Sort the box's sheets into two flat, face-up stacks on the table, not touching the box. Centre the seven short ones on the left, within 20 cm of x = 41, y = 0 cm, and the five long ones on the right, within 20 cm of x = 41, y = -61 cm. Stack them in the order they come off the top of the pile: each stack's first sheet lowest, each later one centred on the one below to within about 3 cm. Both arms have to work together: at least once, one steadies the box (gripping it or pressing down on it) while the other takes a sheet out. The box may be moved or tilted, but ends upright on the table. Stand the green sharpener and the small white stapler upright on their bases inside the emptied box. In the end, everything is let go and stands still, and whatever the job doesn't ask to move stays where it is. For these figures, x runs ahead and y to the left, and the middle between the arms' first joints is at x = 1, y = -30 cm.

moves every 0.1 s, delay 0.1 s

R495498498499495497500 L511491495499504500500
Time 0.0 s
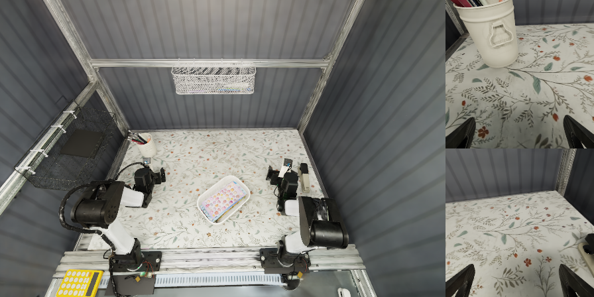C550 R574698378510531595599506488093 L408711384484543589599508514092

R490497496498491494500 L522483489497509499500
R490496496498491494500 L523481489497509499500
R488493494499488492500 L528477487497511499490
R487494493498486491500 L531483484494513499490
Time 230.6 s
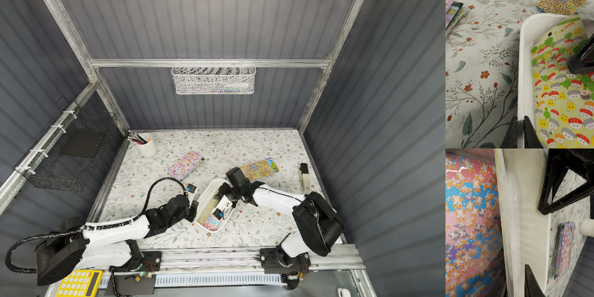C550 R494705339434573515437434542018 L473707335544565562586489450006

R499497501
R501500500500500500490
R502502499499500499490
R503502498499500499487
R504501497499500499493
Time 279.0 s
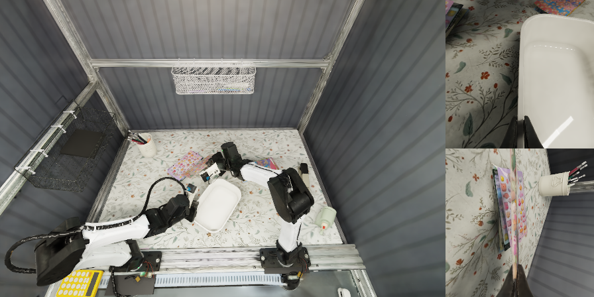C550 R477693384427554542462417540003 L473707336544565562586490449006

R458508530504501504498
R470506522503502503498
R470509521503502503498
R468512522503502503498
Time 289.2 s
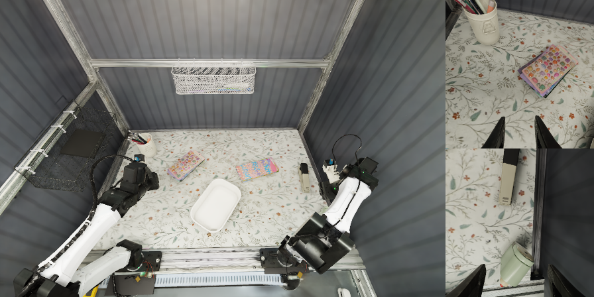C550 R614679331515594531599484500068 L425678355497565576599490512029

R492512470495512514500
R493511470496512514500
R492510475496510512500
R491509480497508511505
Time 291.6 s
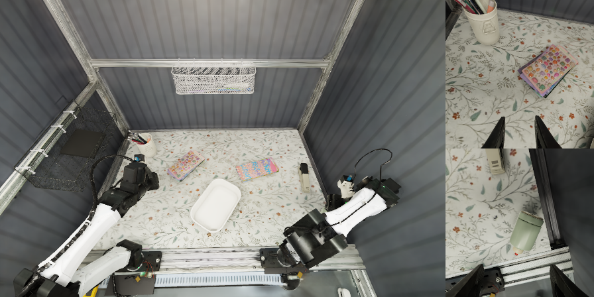C550 R614681316505597524597501475072 L425678355497565576599490512029

hold
R502510500498506500500
R504518500497512501500
R506524500495517501500
R510522501495518499500
R511519501495517498500
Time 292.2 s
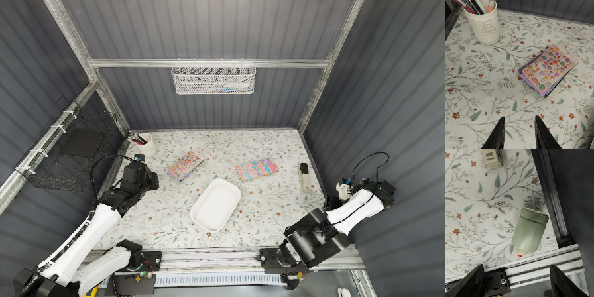C550 R613688316503598520594505465072 L425678355497565576599490512029

R511514501496515497500
R511512500496513497500
R510510501497512497500
R509510500497511497500
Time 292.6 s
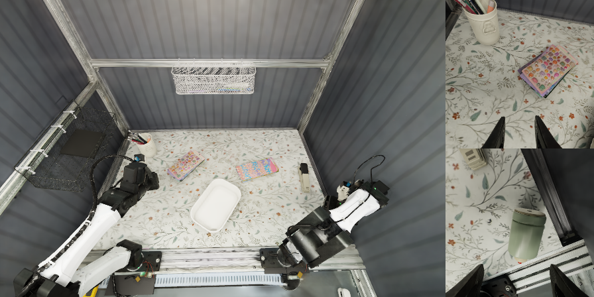C550 R614692316505599516588504453072 L425678355497565576599490512029

R508510500497510497500
R507509501497510498500
R507508501497509498500
R506506501497506497500
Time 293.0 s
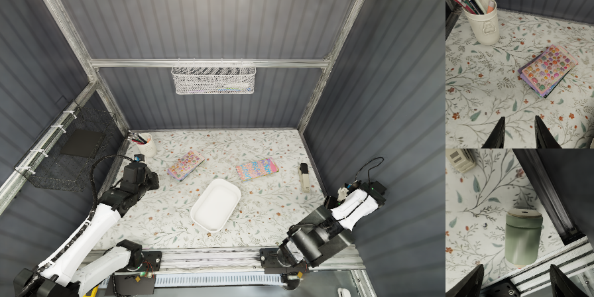C550 R615695316505599514585503447072 L425678355497565576599490512029

R505504500498504497500
R505502499498503497500
R505501499498503497500
R505500499498502497500
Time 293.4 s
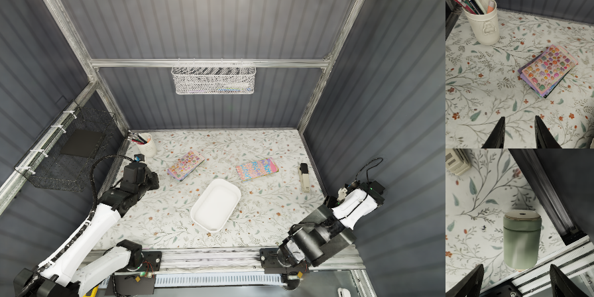C550 R615695316506599514584503446072 L425678355497565576599490512029

R504500499498502497500
R503500500
R502500500
hold
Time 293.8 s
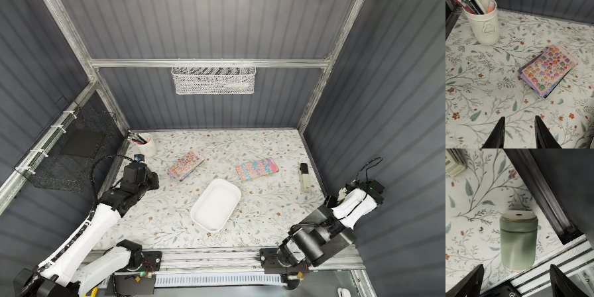C550 R616695316508599512583500444072 L425678355497565576599490512029

hold
hold
hold
hold
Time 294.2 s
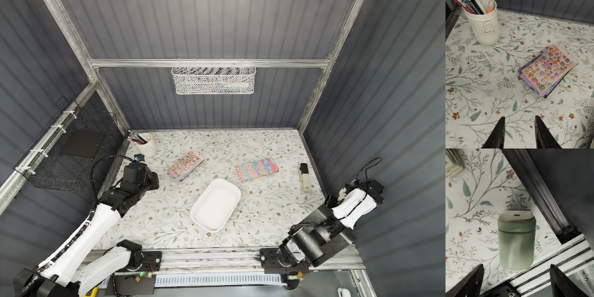C550 R617696316509599512583499444072 L425678355497565576599490512029

R500508501
R501517502
R502526504
R505530506
R507529507
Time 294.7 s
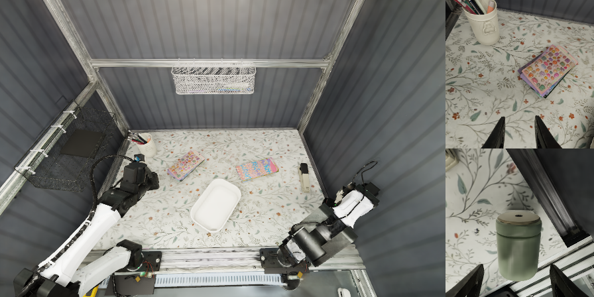C550 R615703316507599511583500444072 L425678355497565576599490512029

R508527507
R508516506502500498465
R508507506502500498465
R507500505502500498481
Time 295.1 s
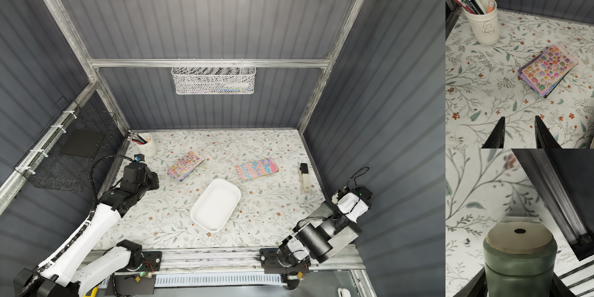C550 R616710316507599510583500444051 L425678355497565576599490512029

R505500504502500498487
R505500504502500498487
R505500504502500498487
R504489503
R503478502
R499461498
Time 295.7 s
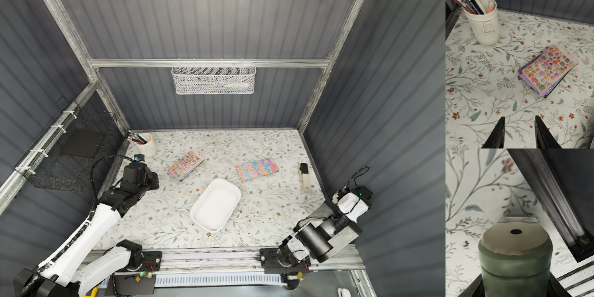C550 R617709317508599511583500444052 L425678355497565576599490512029

R496446494
R492441489
R486445484
R485464485499499503490
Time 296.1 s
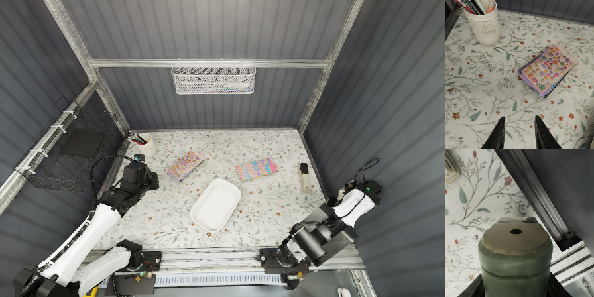C550 R618693316512598513582498443052 L425678355497565576599490512029

R485480488498499504490
R488490492499499504490
R492491494
R495490496
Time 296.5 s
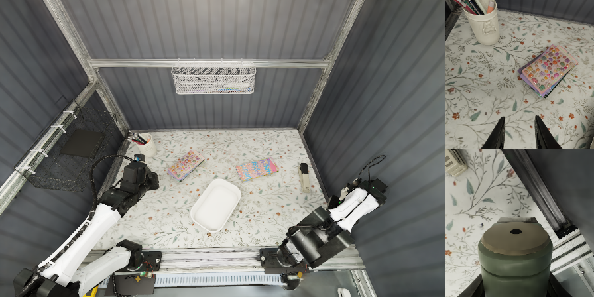C550 R615692314508599511582499443052 L425678355497565576599490512029

R496490497
R497490498
R498492499
R499495500
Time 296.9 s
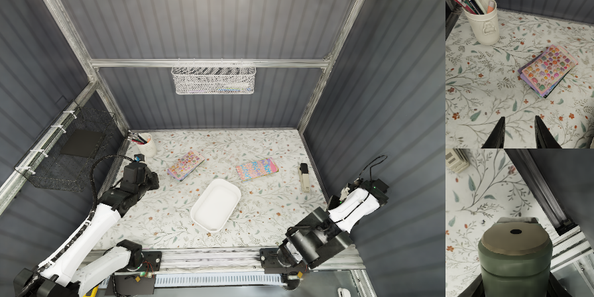C550 R615689313508599512583500444052 L425678355497565576599490512029

hold
hold
hold
hold
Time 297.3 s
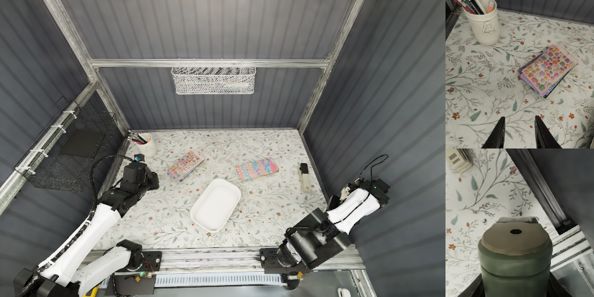C550 R614689313508599512583500444052 L425678355497565576599490512029

R493499513500495500490
R484498525500490500490
R483498527500490500490
R480499529499490500490
R479499530499491500490
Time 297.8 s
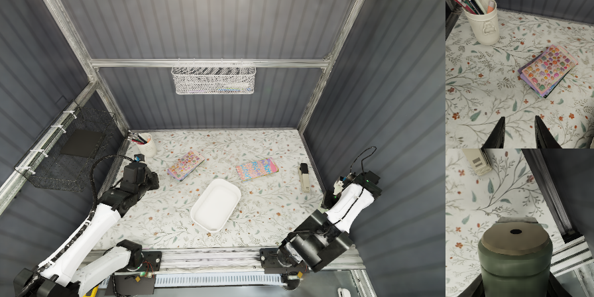C550 R610688321507599514589500455052 L425678355497565576599490512029

R476499535499489500490
R485501524498494501490
R486503523497495501490
R483502526497494500490
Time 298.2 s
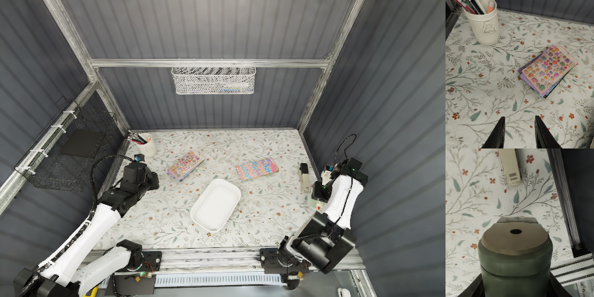C550 R603686331505599516594501467052 L425678355497565576599490512029

R478502531497490500490
R474501531498489500490
R473502528497490499490
R470502526497490499490
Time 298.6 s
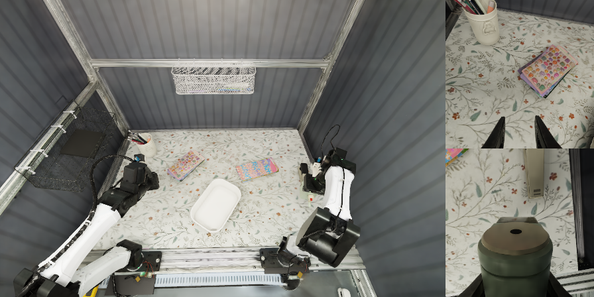C550 R593685342501599517599501484052 L425678355497565576599490512029

R467502523497490499490
R466503519497491499490
R464504517497491498490
R476504511497495498490
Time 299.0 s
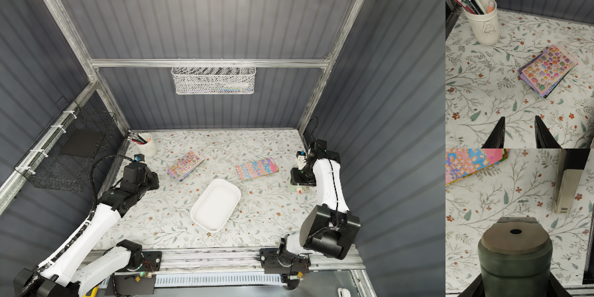C550 R582685349499599517600502498052 L425678355497565576599490512029

R476504512498495498490
R474504513498494498490
R465503517498491498490
R474504514498494498490
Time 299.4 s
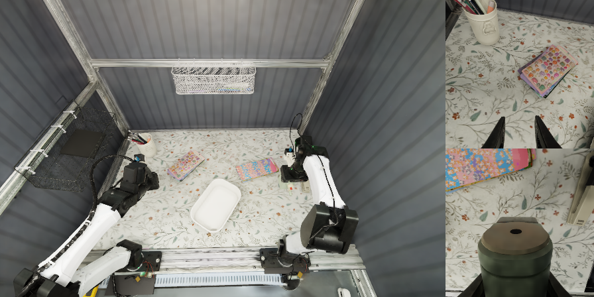C550 R572684353497599516600501509052 L425678355497565576599490512029

R475504511498494498490
R472505510498493498490
R464504511498490497490
R458505507498489498490
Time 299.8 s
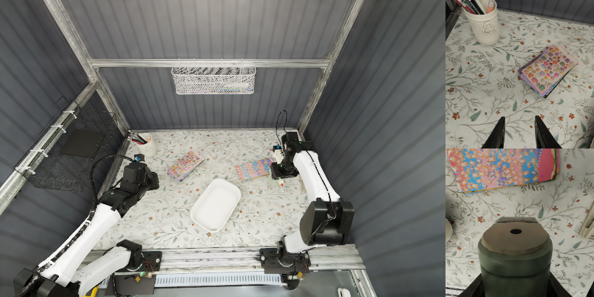C550 R561684356495599516598501521052 L425678355497565576599490512029

R459506502498490498490
R462506499499492497490
R461505498499492497490
R461505497499492497490
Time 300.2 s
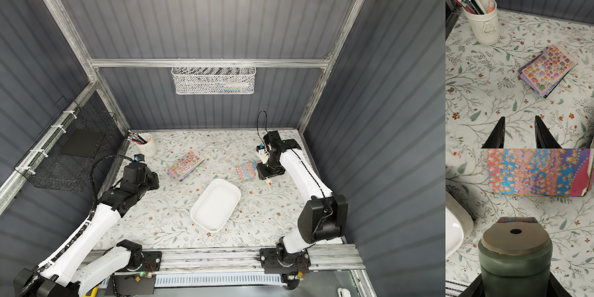C550 R547684356492599514594502535052 L425678355497565576599490512029

R459506497499491497490
R474506499499495497490
R474507499499495497490
R470506498500494497490
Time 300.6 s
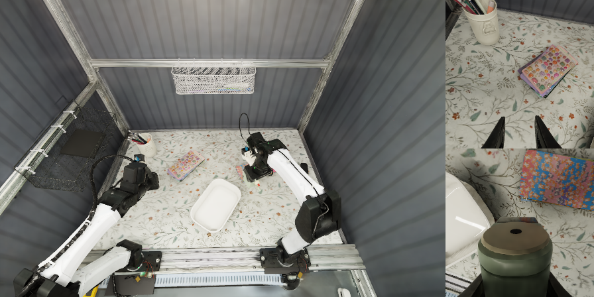C550 R536684354491599513589502545052 L425678355497565576599490512029

R461506496500491497490
R456506491500489497490
R459507488500490497490
R462507486500491497490
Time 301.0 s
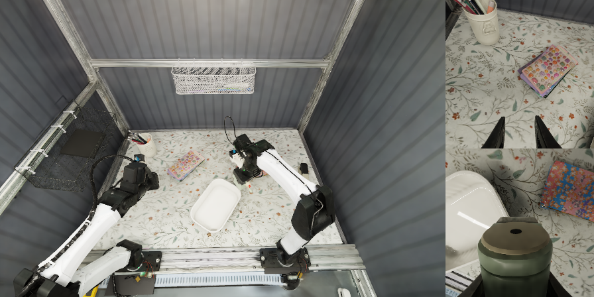C550 R522684351489599512582502558052 L425678355497565576599490512029

R464507482500491497490
R466507479500492497490
R467507476501492497490
R478507485501496497490
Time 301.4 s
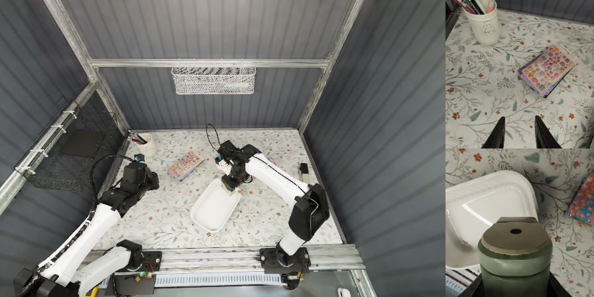C550 R510684343488599510573502568052 L425678355497565576599490512029

R478508485501495497490
R476508484501495497490
R470508480501492497490
R466508477501491498490
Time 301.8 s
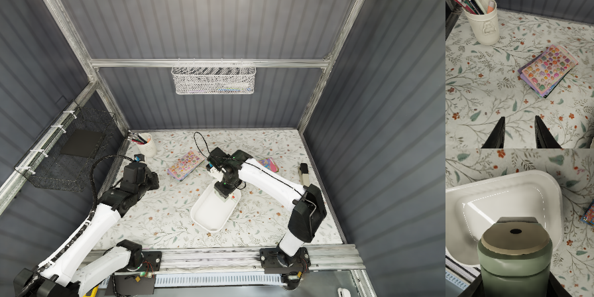C550 R502685336488599508566502575052 L425678355497565576599490512029

R470509480502493498490
R475510484502495498490
R478509488502496498490
R483508494502498499490
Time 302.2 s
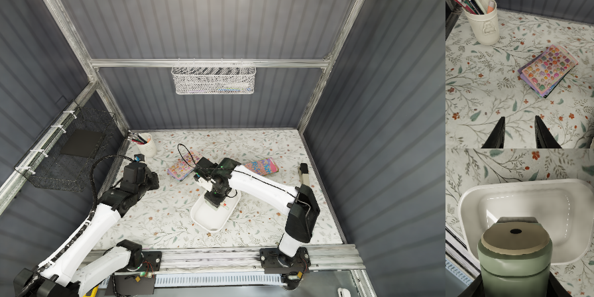C550 R494686328487599506558502582052 L425678355497565576599490512029

R486510497
R489512498502500499490
R490515498
R491517498502500498490
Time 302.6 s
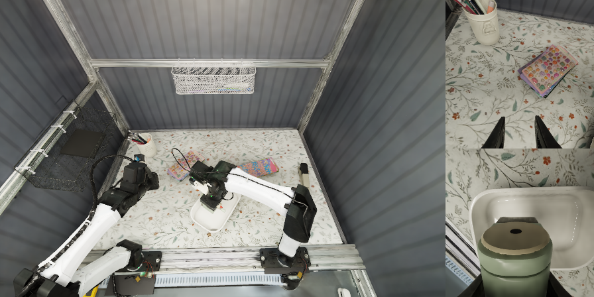C550 R491686327486599507555502583052 L425678355497565576599490512029

R492518498502500497490
R494520497501500497490
R495521497501500496490
R497519498501500496490
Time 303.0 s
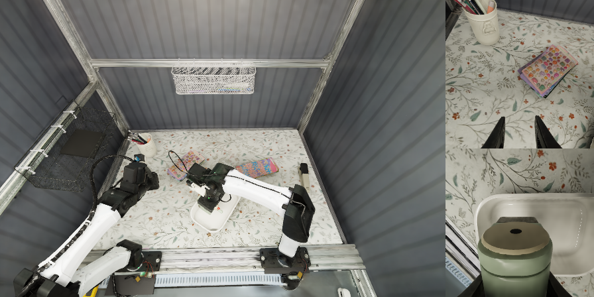C550 R488688326485599507554503584052 L425678355497565576599490512029

R498517499501501496490
R500515500501501496490
R501514500501501496490
R501515500501501496490
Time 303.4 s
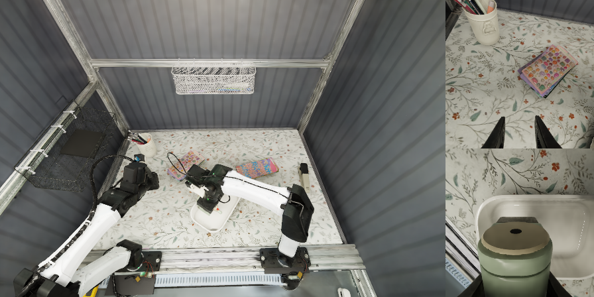C550 R488688326484599507553503585052 L425678355497565576599490512029

R501515500501501496490
R501513500501502496490
R500507501
R500501501
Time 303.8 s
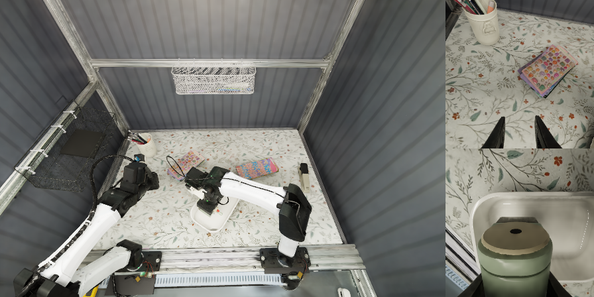C550 R488692325488599507554500584052 L425678355497565576599490512029

hold
hold
hold
hold
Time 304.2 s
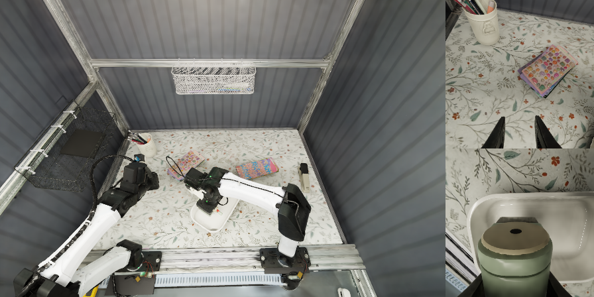C550 R488692326488599508555499584052 L425678355497565576599490512029

hold
R500513501500498501490
R500523502
R500525502
R497521503500498502490
R494517505501498503490
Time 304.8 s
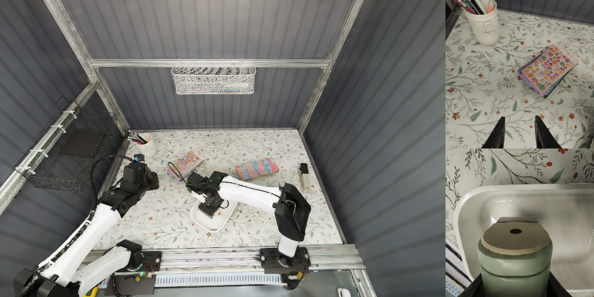C550 R489700325490599508555499584052 L425678355497565576599490512029

R495517505501498503490
R496517504
R496512504
R496510504
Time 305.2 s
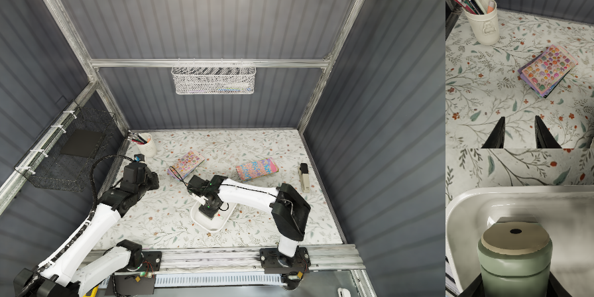C550 R489704325489599508555499584052 L425678355497565576599490512029

R497510504
R499511503
R500510502
R499508502
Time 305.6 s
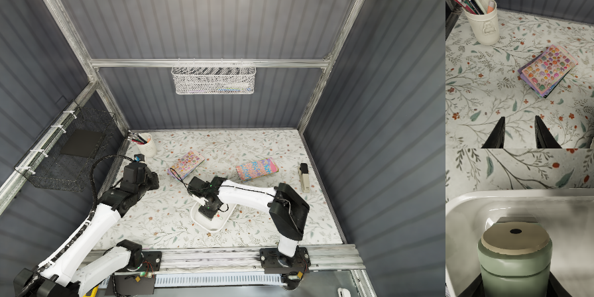C550 R488707325488599509555499584052 L425678355497565576599490512029

R499507503
R499506503
R500506502
R500505502499498500521
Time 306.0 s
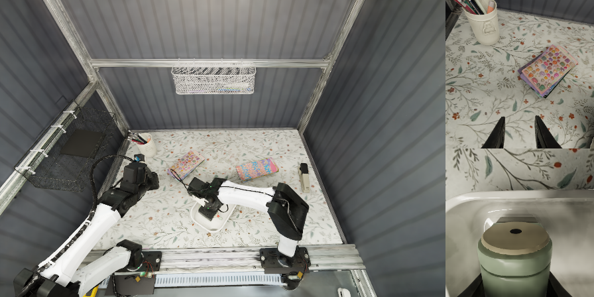C550 R488708325487599509555499584053 L425678355497565576599490512029

R501504502499498500521
R501504502499498500516
R501504501
R502504500
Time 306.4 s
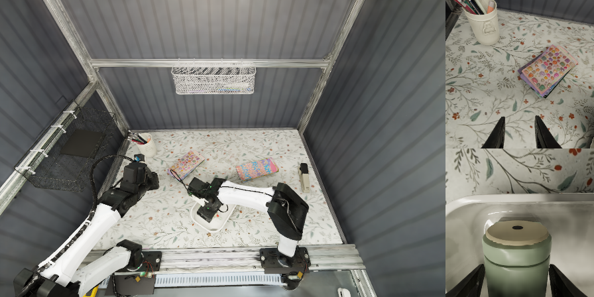C550 R488708326486599509553499585071 L425678355497565576599490512029

R502504500
R502503500
hold
hold
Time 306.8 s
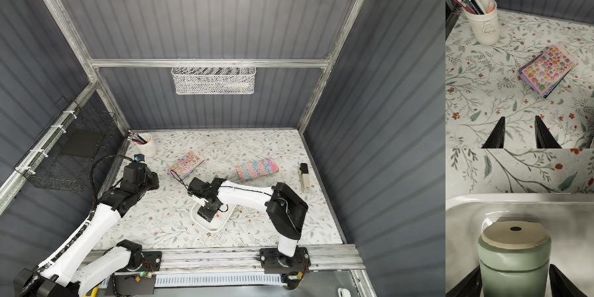C550 R488709326487599509553499585071 L425678355497565576599490512029

hold
hold
R500485499
R501469499
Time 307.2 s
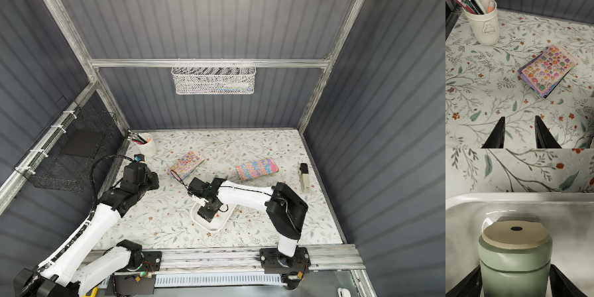C550 R488708326488599508553499585071 L425678355497565576599490512029

R503454503500503500500
R505443507501505501500
R518451514501511501500
R531461520501517501500
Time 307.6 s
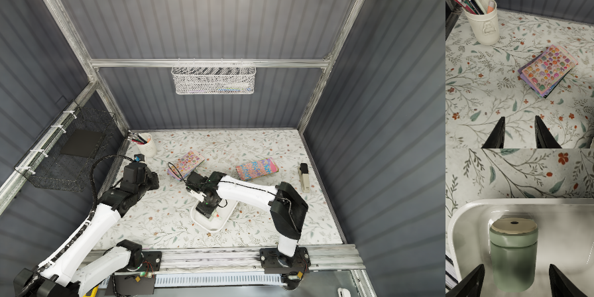C550 R488698329487599509555500584071 L425678355497565576599490512029

R530473515501516500500
R529478518502518501500
R529480521502520501500
R525482518503517502500
